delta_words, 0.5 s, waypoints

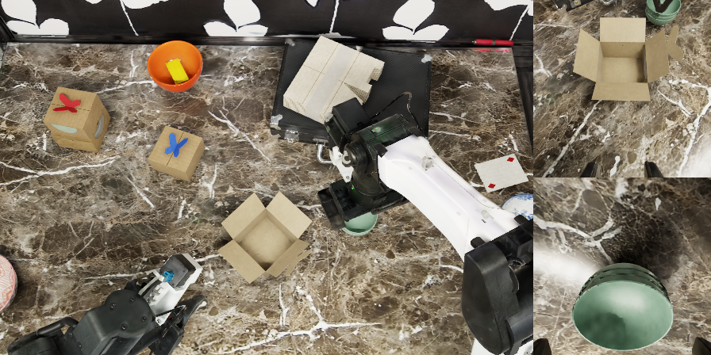R 144 862 315, 1 100 -2, 93 0 37, 91. L -130 781 156, 53 65 55, 72 0 -69, 30. Camera 939, -2 92 40, 100 2 0

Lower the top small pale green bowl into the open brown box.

R left 2 down 19 away 4 tipaway 0 close 9 L right 0 open 1
